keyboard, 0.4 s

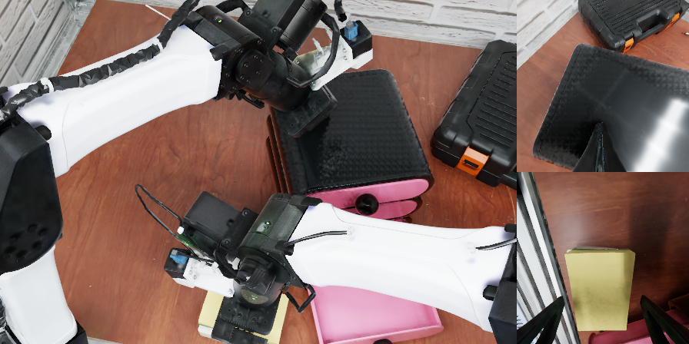R -9 707 231, -14 99 4, 28 0 96, 92. L 94 566 459, 56 79 27, 44 0 -90, 0. Camera 766, 1 84 54, 100 -1 0

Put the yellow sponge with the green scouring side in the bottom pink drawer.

R> f6
